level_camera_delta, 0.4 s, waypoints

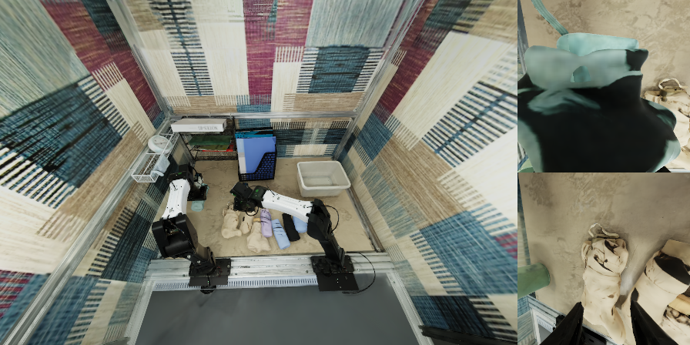R -112 754 368, -42 88 23, 91 42 8, 50. L -329 734 413, -1 98 19, 100 0 3, 47. Camera 889, -1 78 63, 100 1 0

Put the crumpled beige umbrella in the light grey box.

R432512471495500506499 L500500500500500500486
